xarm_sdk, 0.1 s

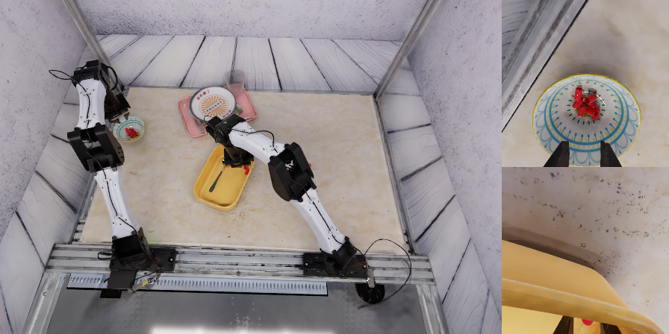R 352 -1 39, 10 -19 -98, 10 -97 20, 19. L 494 464 108, 16 5 -99, 60 -80 6, 22. Camera -165 -37 951, 48 1 -87, 3 -100 1
right.set_servo_cartesian([351.6, -1.4, 39.5, 168.3, -4.7, 6.5])
right.set_gripper_position(184)
left.set_servo_cartesian([493.7, 464.1, 108.4, 176.8, -9.2, 37.5])
left.set_gripper_position(217)

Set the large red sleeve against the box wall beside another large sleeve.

right.set_servo_cartesian([355.7, -2.2, 34.4, 168.3, -4.7, 7.0])
right.set_gripper_position(175)
left.set_servo_cartesian([493.7, 464.1, 108.7, 176.7, -9.3, 37.5])
left.set_gripper_position(223)
